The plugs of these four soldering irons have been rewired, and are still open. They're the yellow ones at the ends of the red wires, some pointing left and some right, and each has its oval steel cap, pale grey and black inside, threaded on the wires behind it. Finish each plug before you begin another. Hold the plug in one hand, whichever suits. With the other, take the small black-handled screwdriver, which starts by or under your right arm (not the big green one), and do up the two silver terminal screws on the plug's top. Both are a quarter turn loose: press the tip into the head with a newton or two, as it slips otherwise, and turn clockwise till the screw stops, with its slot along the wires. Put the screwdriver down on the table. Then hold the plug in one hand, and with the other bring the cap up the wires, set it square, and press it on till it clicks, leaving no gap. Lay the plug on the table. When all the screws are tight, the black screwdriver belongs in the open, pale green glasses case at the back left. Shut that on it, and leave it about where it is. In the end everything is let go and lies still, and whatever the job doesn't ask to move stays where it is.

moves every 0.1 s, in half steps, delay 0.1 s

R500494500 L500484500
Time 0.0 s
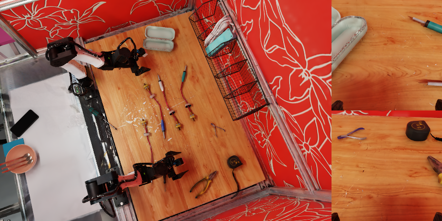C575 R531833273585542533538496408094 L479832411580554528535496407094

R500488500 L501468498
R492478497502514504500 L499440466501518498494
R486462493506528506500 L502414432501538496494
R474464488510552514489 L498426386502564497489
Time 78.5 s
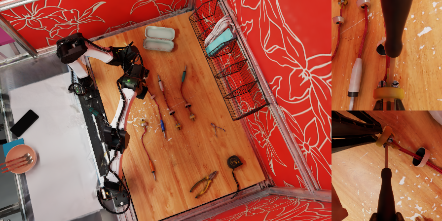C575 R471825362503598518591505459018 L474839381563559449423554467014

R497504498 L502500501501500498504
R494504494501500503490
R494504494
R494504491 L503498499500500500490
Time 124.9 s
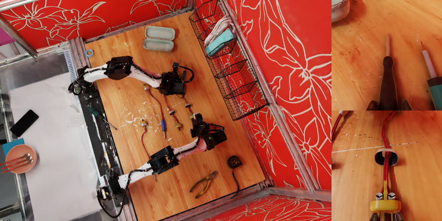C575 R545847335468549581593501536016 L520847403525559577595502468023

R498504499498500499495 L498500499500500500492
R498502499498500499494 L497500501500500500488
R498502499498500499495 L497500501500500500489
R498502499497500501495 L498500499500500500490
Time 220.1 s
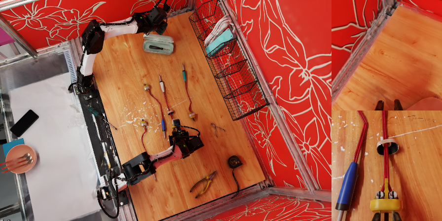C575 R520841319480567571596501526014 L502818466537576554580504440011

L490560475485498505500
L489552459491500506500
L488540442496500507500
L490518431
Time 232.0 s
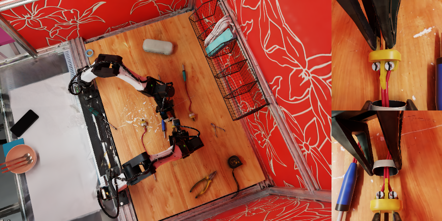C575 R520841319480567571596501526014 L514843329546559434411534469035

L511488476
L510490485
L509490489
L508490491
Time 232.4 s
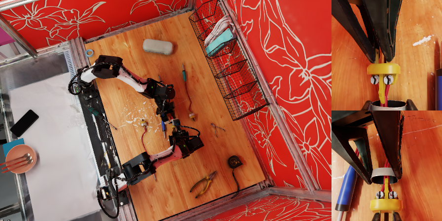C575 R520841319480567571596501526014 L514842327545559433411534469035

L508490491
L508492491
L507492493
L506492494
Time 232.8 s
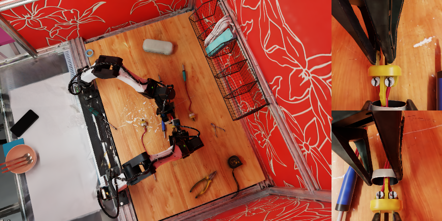C575 R520841319480567571596501526014 L515842326546559433411533469035

L505492496
L505492496
L502494497
L501496498
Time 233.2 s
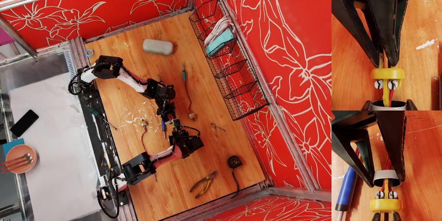C575 R520841319480567571596501526014 L515842326546558433412534468035

hold
hold
hold
L498498496501502503490
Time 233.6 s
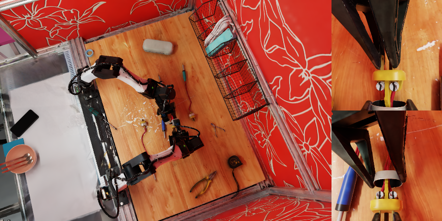C575 R520841319480567571596501526014 L515841326546557432412534469035

L497496493502504504490
L499496490
L496500488
L495506489
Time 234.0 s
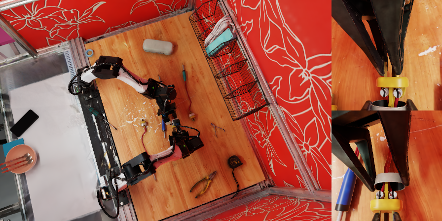C575 R520841319480567571596501526014 L516839324546557432411535469035

L497506491
L498506492
L499504490
L500502488500502500490
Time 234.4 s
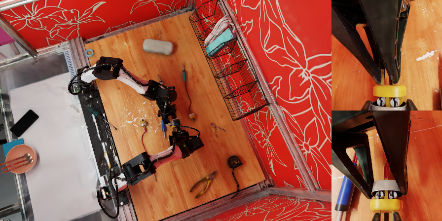C575 R520841319480567571596501526014 L516840322544557431411534471035

L502500482
L503498478496504499490
L503496471494506498490
R496498502 L502494468492508497490
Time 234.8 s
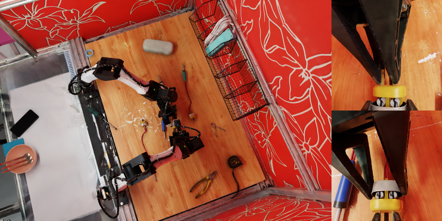C575 R521841318481568571597501525014 L517840321544557431411534471035

R494496506 L501490462491510496490
R493494507 L500486460492512494490
R490494508505498503500 L501484455490512493490
R489492509505496503500 L500482452490514493490
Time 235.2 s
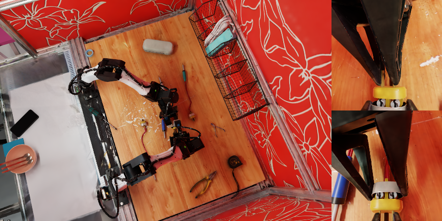C575 R522842317482570570597501524014 L518841320543556429410533471035

R488492511507496504500 L501478448488514492490
R486492514507496504500 L499476444489516491490
R483490518508494506500 L497474443488516490490
R481488518508494506500 L496474447489514491490
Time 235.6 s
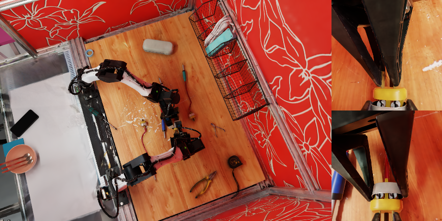C575 R522842316483571569597500523014 L519841318542555428410532472035

R482488520508494506500 L495476456491512492490
R482488520509494504500 L494476458492512490490
R481488521511494505500 L494474458492512490490
R481486521511494505500 L496474459492512490490
R481486521511494505500 L496474459492512490490
R481486521511494505500 L494474458492512490490
R481486521511494505500 L493474460492512490490
R481486521511494505500 L488480485498504492490
R481486521511494505500 L482484510505498496490
R481488521511494505500 L478488519508496498490
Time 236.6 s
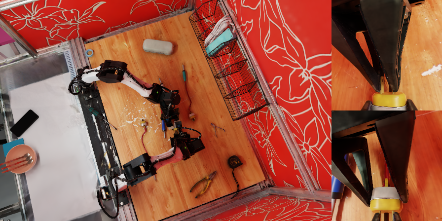C575 R522842316483571568597501523014 L519841318542554427409532472035

R482486520511494505500 L477490528510494499490
R488488514509496504500 L482492527510494499490
R493490510508498503500 L486494524510494499490
R497492505 L490498519510494499514
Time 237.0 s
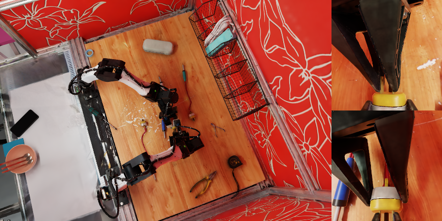C575 R520841318481569570597501525014 L517840320543555428410532471035

R499494502 L490500515510496499500
L490500515509496501505
R513510484491504496500 L491498513507496500500
R523518477486508493500 L487484534507498500500
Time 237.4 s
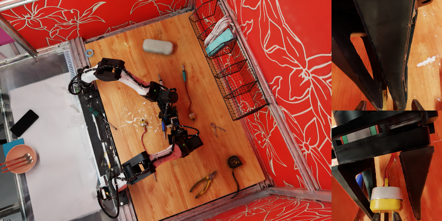C575 R517838322475562575596503529014 L517841321543557430410532471044

R520518477486508493500 L484466554506498499500
R528528483495500497500 L486448568
R536538485504494498500 L488442576
R540546493513486502500 L491460554
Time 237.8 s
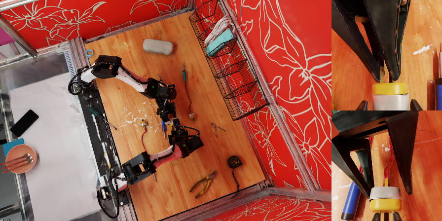C575 R519839321476562575596503528014 L515838327544559432410533470043

R534548503521480504500 L486480524
R521534509523478505500 L485494505499506502500
R511522509521480504500 L485496497499506502500
R499508504515486503500 L488494497
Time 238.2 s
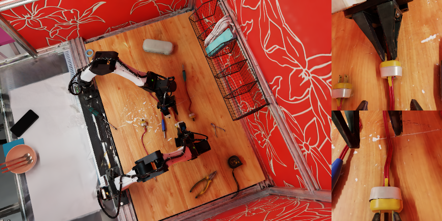C575 R526847322469553579593501536014 L515835333546559433411534469043

R494502501508490503500 L491492496
R493502500503494502500 L492490497
R496504499 L497490498
R498508499 L498490499
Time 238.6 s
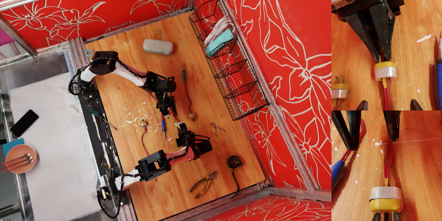C575 R525846322466549580592500539014 L514834333544559432410533470043

R497510498 L500496500
R498510499
R498508499
hold
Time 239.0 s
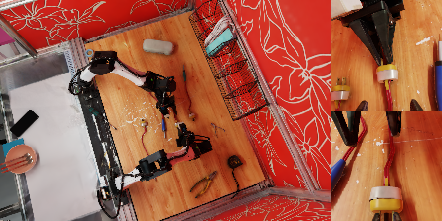C575 R525847322465549580592501540014 L514834333544558432410533471043

hold
hold
hold
R501500498498500499514 L497496505
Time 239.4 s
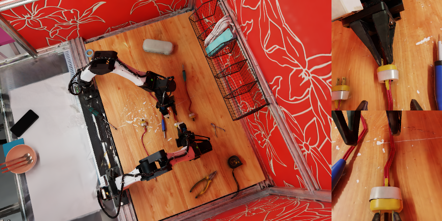C575 R525847322465549580592501540014 L514834333544558432410533471043

L493488510
R500500500498500499509 L486468522
L481448528
L479434539
